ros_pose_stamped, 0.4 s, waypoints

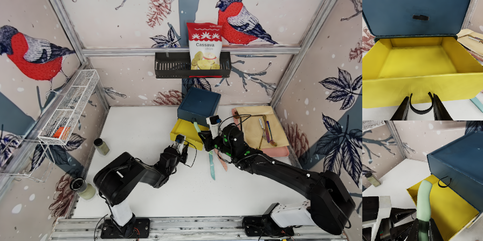R 341 -31 231, 71 62 -35, 57 -79 -24, 16. L 355 47 116, 85 -46 -26, -47 -88 0, 29. Camera -125 66 884, 64 0 -77, -1 -100 0
right_pose: {position: {x: 0.3405, y: -0.0307, z: 0.2307}, orientation: {x: -0.800, y: -0.186, z: -0.504, w: 0.269}}
right_gripper: {position: 0.0156}
left_pose: {position: {x: 0.3554, y: 0.0466, z: 0.1164}, orientation: {x: 0.771, y: -0.193, z: 0.589, w: 0.148}}
left_gripper: {position: 0.0295}

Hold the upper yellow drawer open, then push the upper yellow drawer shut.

right_pose: {position: {x: 0.3715, y: 0.0106, z: 0.2278}, orientation: {x: -0.805, y: -0.182, z: -0.498, w: 0.265}}
right_gripper: {position: 0.0000}
left_pose: {position: {x: 0.3208, y: 0.0610, z: 0.1156}, orientation: {x: 0.776, y: -0.194, z: 0.581, w: 0.150}}
left_gripper: {position: 0.0125}
